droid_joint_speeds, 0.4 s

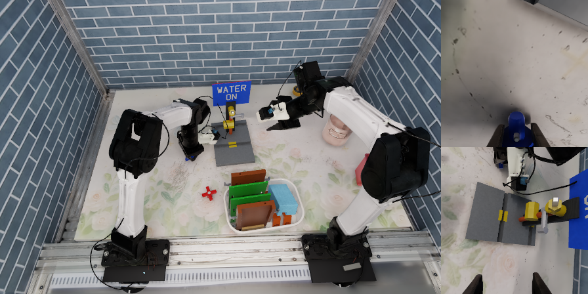R joints 15 95 82 -51 -33 -90, 357 -125 200, 22 61 -76, 88 21 43, 45. L joints -25 123 89 -59 -3 39, 350 151 20, -4 8 -100, -90 -43 0, 27. Camera -179 35 836, 57 0 -82, -3 -100 -2

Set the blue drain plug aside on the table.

[0.09, 0.37, -0.42, 1.38, -0.20, 1.36, 0.63, -0.01, -0.01, -0.01, 0.01, -0.01, -0.02, 1.00]
